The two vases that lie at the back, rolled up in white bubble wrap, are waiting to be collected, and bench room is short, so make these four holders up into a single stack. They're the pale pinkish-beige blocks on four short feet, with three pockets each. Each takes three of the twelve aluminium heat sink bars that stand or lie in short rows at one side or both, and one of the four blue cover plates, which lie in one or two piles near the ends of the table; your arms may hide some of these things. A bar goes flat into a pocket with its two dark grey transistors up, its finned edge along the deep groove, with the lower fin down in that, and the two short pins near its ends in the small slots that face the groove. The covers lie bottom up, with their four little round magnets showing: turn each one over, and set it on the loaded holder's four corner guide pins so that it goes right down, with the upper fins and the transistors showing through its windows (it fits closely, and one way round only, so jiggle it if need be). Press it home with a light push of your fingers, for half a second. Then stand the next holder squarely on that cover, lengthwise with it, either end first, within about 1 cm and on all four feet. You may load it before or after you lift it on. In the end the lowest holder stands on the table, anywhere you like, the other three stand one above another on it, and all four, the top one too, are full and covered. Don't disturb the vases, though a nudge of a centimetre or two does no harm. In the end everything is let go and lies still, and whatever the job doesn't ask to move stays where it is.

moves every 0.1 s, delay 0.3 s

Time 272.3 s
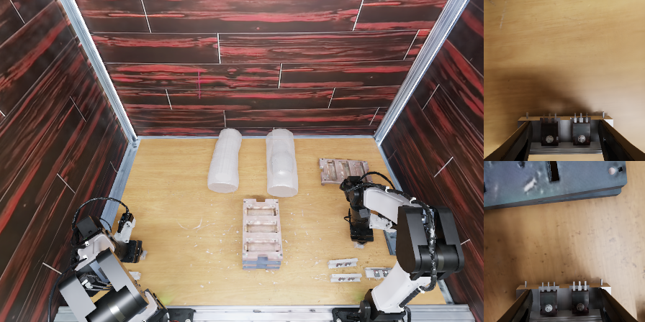C551 R606719344533594493482499402054 L407719330502594533600500494062

R499501499499500501460
R499501499499500501460
R499487493496499501490
R500473487494499501490
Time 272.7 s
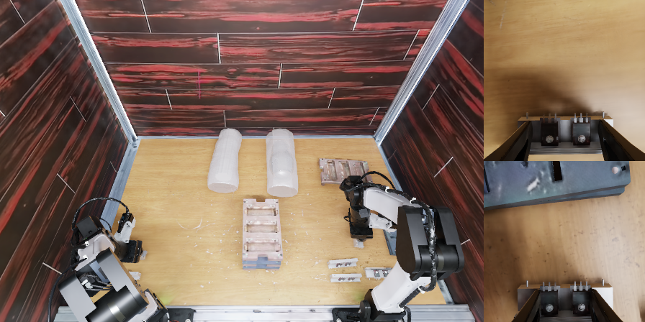C551 R606718344533594494482500402044 L407719330502594533600500494062

R490457486495493500490
R481444489498487498490
R462438489503476497490
R449439486504468496490
R444443481504463495490
R445445481504462493490
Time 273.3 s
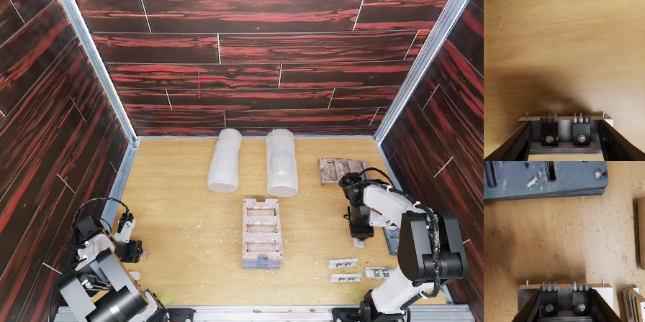C551 R601710342532595493489497401044 L407719330502594533600500494062

R446445484505461492490
R446444486506461492490
R445444488508461493490
R445443489509460494490
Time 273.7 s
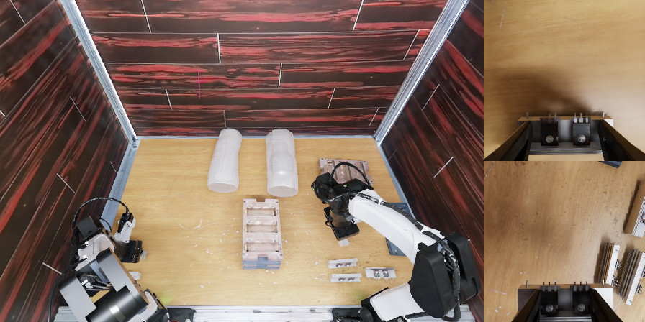C551 R579696338530595511530502405044 L407719330502594533600500494062

R442449490510459494490
R438456491510458494490
R434467491510457494490
R431473491510456494490
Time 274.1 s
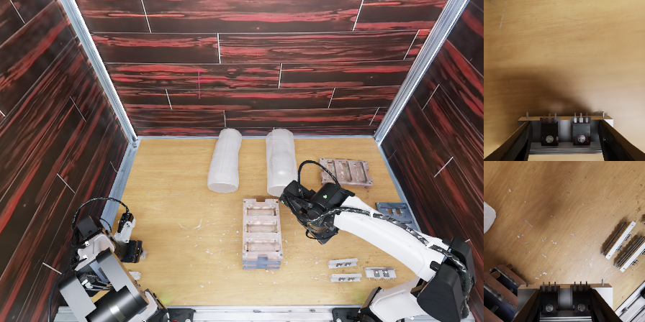C551 R556682333522593530568508427044 L407719330502594533600500494062

R432477491511458497490
R431478493512460499490
R445485496511470501490
R458492499511478502490
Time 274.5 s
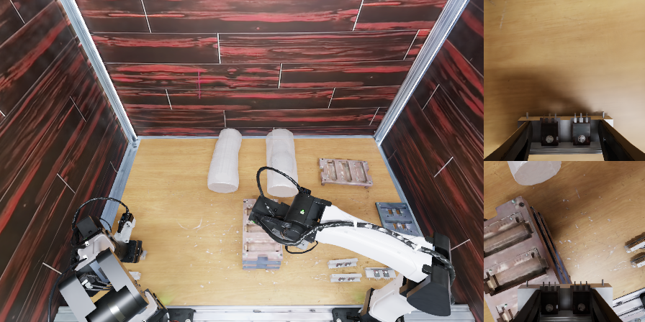C551 R533676328508591540593507465044 L407719330502594533600500494062

R479498503509488502490
R491501505508494502490
R500502505506498501490
R502499505506499501490
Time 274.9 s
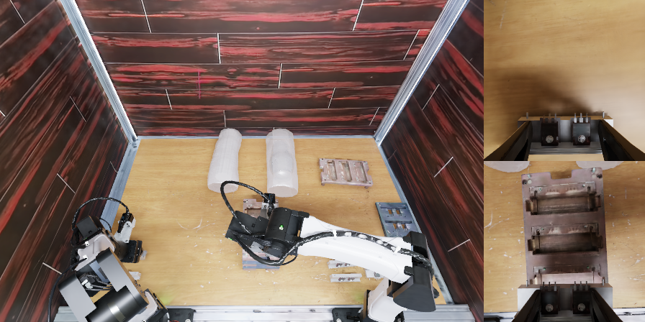C551 R516677323496590544600507496044 L407719330502594533600500494062

R501492505506499502490
R500488506507499503490
R499485506507499503490
R499484506507499503490
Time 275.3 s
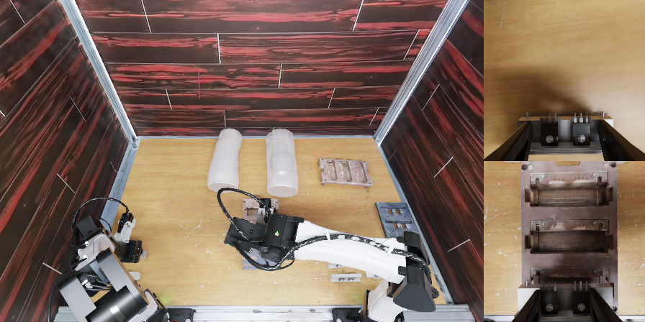C551 R516682323497590544600505499044 L407719330502594533600500494062

R500483505506499503490
R500483505506500503490
R500484505506500503490
R499485504505500504490
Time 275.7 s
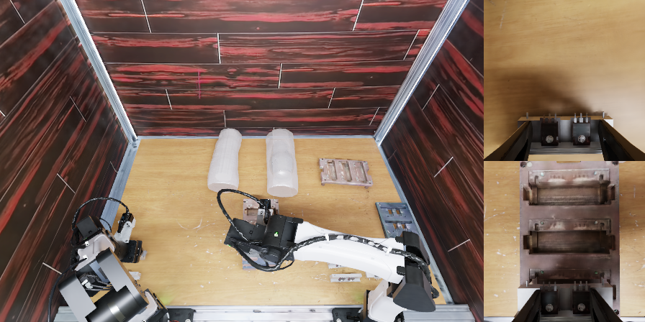C551 R516683323496589544600504499044 L407719330502594533600500494062

R499489503503500503490
R498494501
R498498501
R498500500
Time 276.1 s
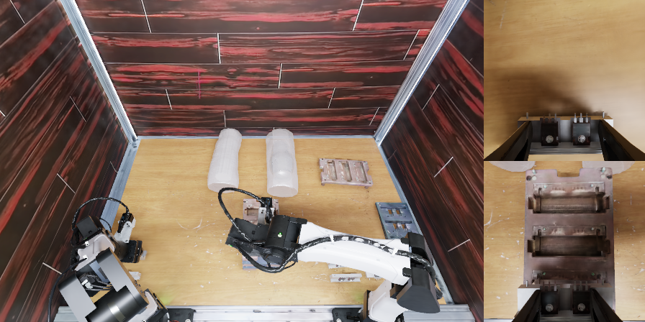C551 R516680324495587549600506500044 L407719330502594533600500494062

hold
hold
hold
R498505499
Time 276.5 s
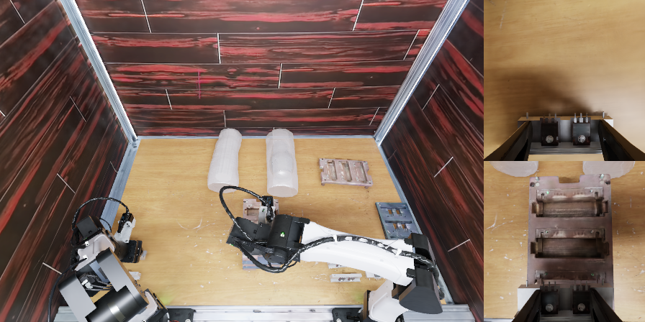C551 R516678324494587550600507500044 L407719330502594533600500494062

R498510498499501501490
R498514498
R500518498
R502517498
R502516498
R502515498
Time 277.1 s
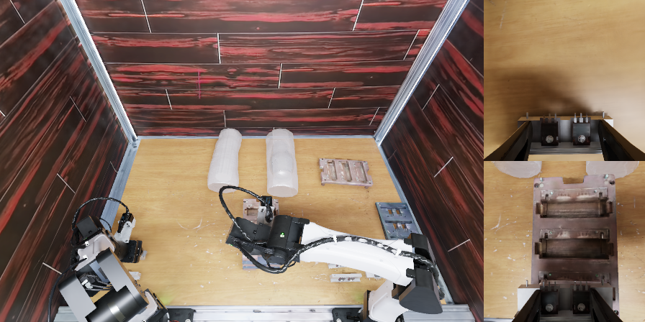C551 R515679325492586550600509500044 L407719330502594533600500494062

R503515497
R504514497
R505511496
R507510495
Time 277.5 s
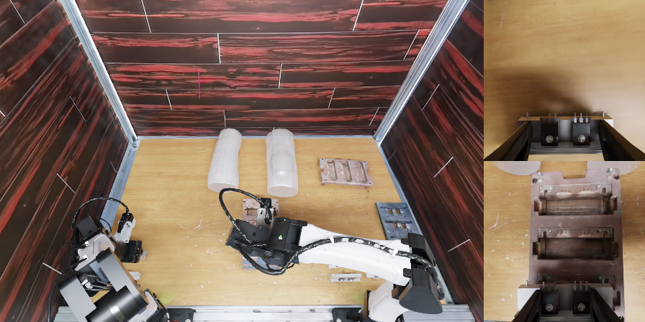C551 R515681325492586550600509500044 L407719330502594533600500494062

R509509494
R509507494
R508504495
R507504496
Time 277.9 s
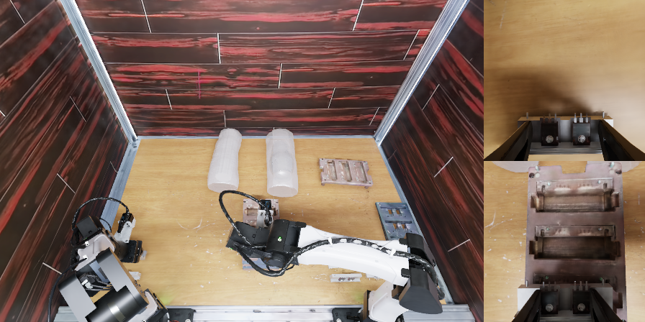C551 R515683324493586550600508500044 L407719330502594533600500494062

R506505496
R506505497
R505505497
R506505497
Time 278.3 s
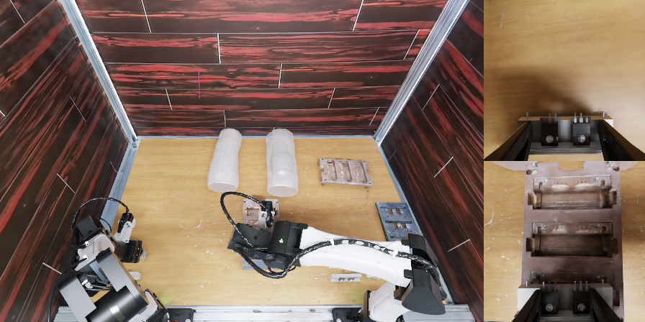C551 R516683323492586550600508500044 L407719330502594533600500494062

R505504498
R503502498
hold
hold
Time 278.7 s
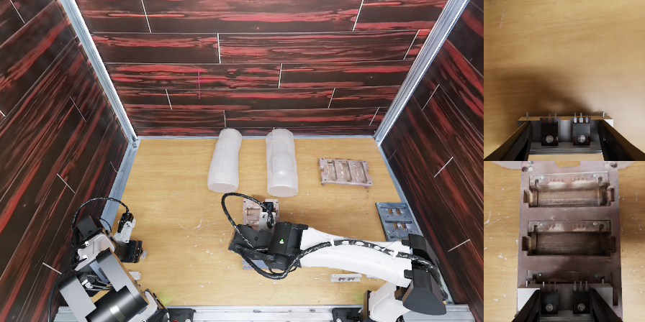C551 R517684323493587550600508500044 L407719330502594533600500494062

hold
R500504500
R500507500
R500508500
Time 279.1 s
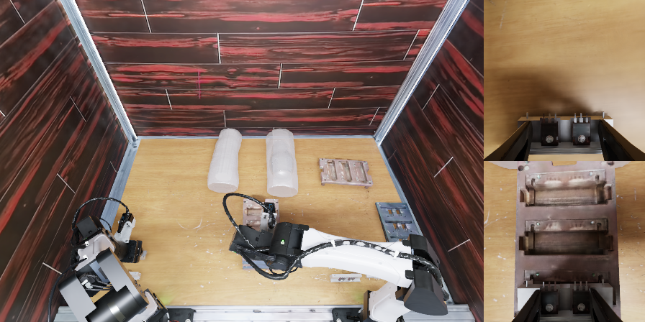C551 R517684323493587549600508499044 L407719330502594533600500494062

R500509500
R500509500
R500508500
R500507500
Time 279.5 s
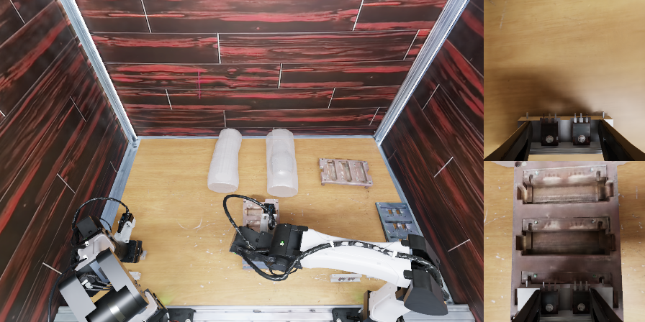C551 R517686323493587549600508499044 L407719330502594533600500494062

R500507500
R500507500
R500507500
R500507500
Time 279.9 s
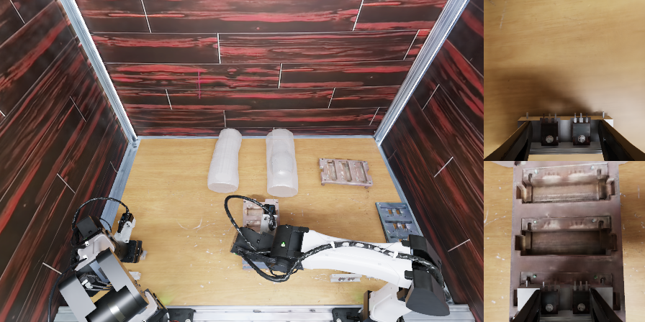C551 R517687323492586550600510499044 L407719330502594533600500494062

R500507500
R500506500
R500507500
R500504500499500498519
R500501500499500498519
R500500500499500498518
R500499500
R500491500
R500482500
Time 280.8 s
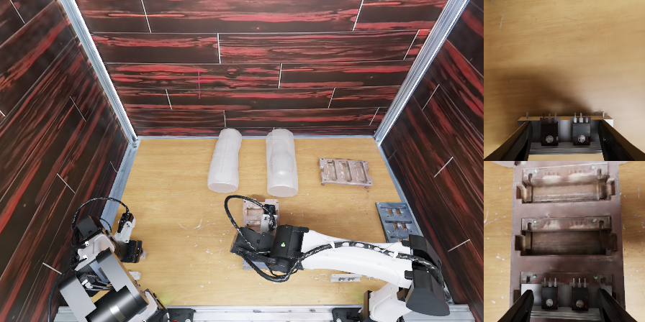C551 R517687323492586550600510499061 L407719330502594533600500494062

R500481500
R500485500
R508483497497499496500
R513475494496497495500
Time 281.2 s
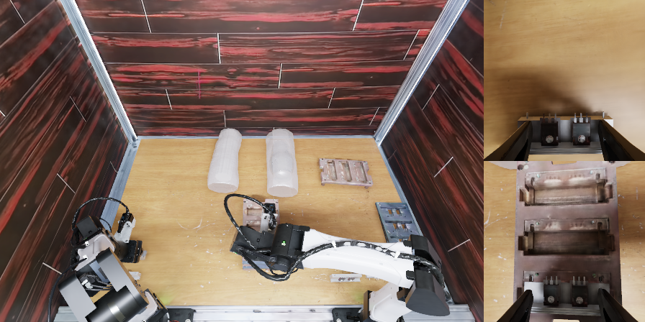C551 R517684323492586550599510499062 L407719330502594533600500494062

R536480492493496496500
R558490489491495496500
R581504487490494495500
R587512485489493495500
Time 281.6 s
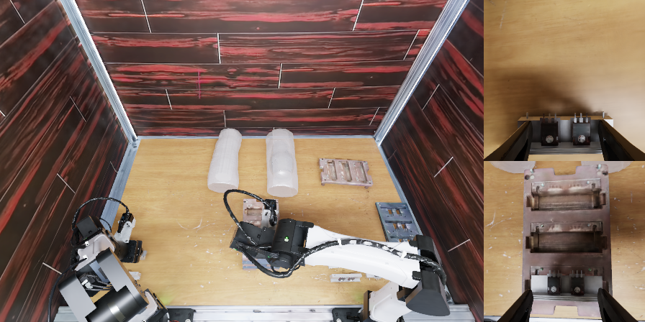C551 R518679322492587549600509500062 L407719330502594533600500494062

R582521484489490494500
R578527483488488494500
R575530483488486494500
R573531483488484495500
